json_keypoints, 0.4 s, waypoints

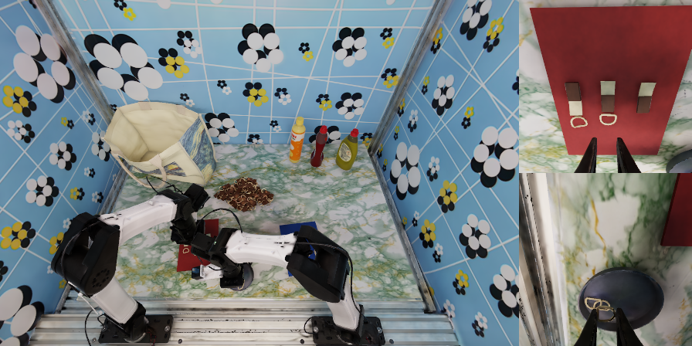R 139 30 46, 0 0 -100, 100 9 0, 16. L 256 177 55, -1 0 -100, 10 -100 0, 18. Camera -120 -60 886, 63 1 -77, 1 -100 -1
{"right": {"points": [139.3, 30.4, 165.6, 120.7, 28.3, 45.7, 156.8, 31.6, 45.5]}, "left": {"points": [256.8, 176.7, 174.6, 257.9, 157.8, 54.6, 254.1, 196.0, 54.7]}}

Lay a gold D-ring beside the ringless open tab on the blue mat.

{"right": {"points": [176.0, -52.1, 168.0, 161.4, -45.0, 48.0, 188.9, -60.3, 47.9]}, "left": {"points": [252.3, 171.5, 174.7, 253.0, 152.7, 54.7, 249.4, 190.6, 54.8]}}
